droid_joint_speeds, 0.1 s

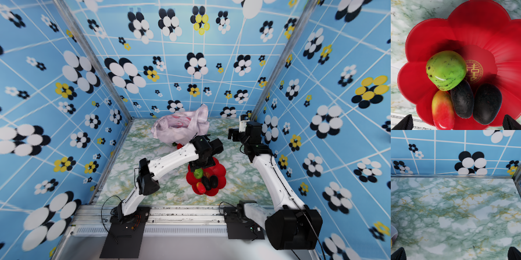R joints 1 71 59 -18 0 -1, 396 -304 254, 86 1 -50, 1 -100 0, 92. L joints -63 131 135 -90 -2 -78, 215 -86 146, 5 -2 -100, 27 -96 3, 85. Camera -47 -53 799, 64 0 -77, 0 -100 0

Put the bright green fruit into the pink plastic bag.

[0.00, 0.00, 0.00, 0.00, 0.00, 0.00, 0.00, 0.02, 0.14, -0.06, 0.03, -0.04, 0.13, 0.08]
